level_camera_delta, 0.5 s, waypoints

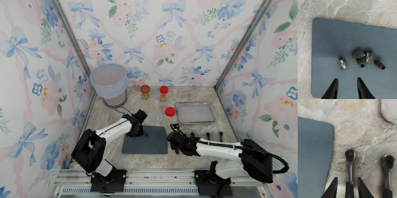R 181 841 325, -7 83 56, 99 -1 14, 33. L -84 831 363, 1 98 18, 100 -2 9, 31. Camera 901, 0 78 63, 100 -1 0

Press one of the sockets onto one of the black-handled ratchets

R500500500500500500499 L491512493498475503499
